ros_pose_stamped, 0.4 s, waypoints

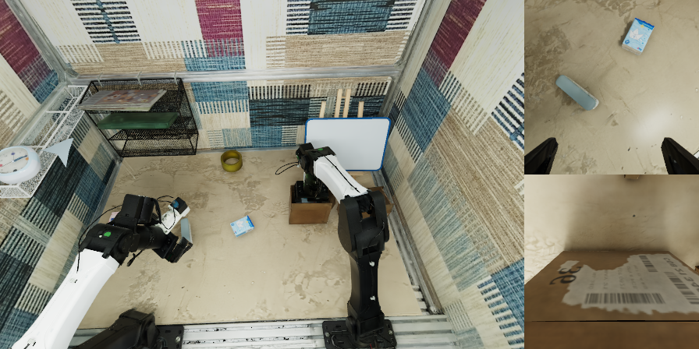R 401 -205 84, 2 -1 -100, -3 -100 1, 65. L 236 212 186, 41 -30 -86, -63 -78 -3, 91. Camera -108 -48 901, 62 1 -79, -2 -100 -3
right_pose: {position: {x: 0.4013, y: -0.2054, z: 0.0835}, orientation: {x: 1.000, y: -0.015, z: 0.009, w: 0.003}}
right_gripper: {position: 0.0645}
left_pose: {position: {x: 0.2362, y: 0.2115, z: 0.1857}, orientation: {x: 0.908, y: -0.324, z: 0.255, w: 0.075}}
left_gripper: {position: 0.0909}

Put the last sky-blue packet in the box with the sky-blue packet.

right_pose: {position: {x: 0.3934, y: -0.2078, z: 0.0895}, orientation: {x: 1.000, y: -0.014, z: -0.007, w: 0.007}}
right_gripper: {position: 0.0816}
left_pose: {position: {x: 0.2178, y: 0.2315, z: 0.2090}, orientation: {x: 0.923, y: -0.278, z: 0.260, w: 0.060}}
left_gripper: {position: 0.0918}
